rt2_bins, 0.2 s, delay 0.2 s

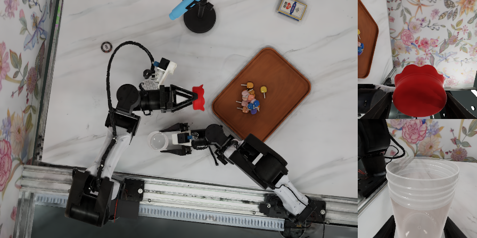R 173 158 42, -21 98 -7, 98 21 1, 61. L 293 86 258, 16 -99 0, 0 0 100, 70. Camera 131 116 1333, 9 0 -100, 11 -99 1

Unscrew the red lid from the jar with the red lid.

0 128 128 128 128 128 128 24 128 128 128 128 128 128 177
